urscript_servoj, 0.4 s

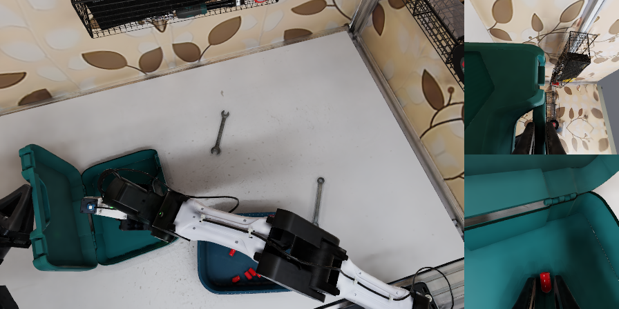R joints 52 146 113 -13 0 -23, 399 202 21, 43 55 -71, 89 -36 27, 20. L joints 22 102 38 68 64 -97, 406 310 214, 73 -68 5, 0 7 100, 14. Camera 159 -4 768, 35 -10 -93, -29 -96 0
servoj([0.9042, 2.5551, 1.9718, -0.2228, 0.0058, -0.3945]) # right
rq_move(200) # right
servoj([0.3909, 1.7853, 0.6652, 1.1886, 1.1257, -1.6972]) # left
rq_move(217) # left

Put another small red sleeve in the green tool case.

servoj([0.9028, 2.2427, 1.8521, -0.4706, -0.0562, -0.4745]) # right
rq_move(199) # right
rq_move(255) # left
